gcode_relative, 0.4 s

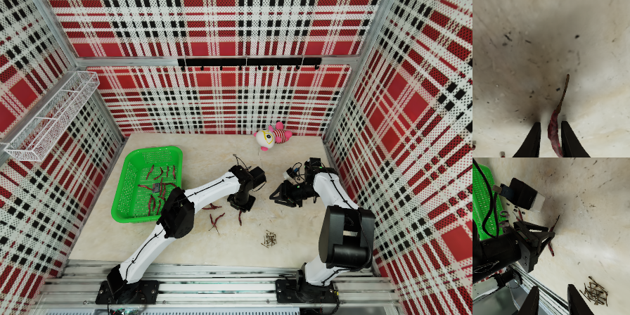R 292 -221 129, 13 69 -71, -12 -70 -70, 26. L 309 -91 14, 1 -1 -100, -47 -88 0, 19. Camera -127 -70 878, 64 0 -77, 0 -100 0

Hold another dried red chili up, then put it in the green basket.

T2 G91 G1 X-0.2 Y0.6 Z6.6 A0.2 B-0.1 C0.0 S5.5
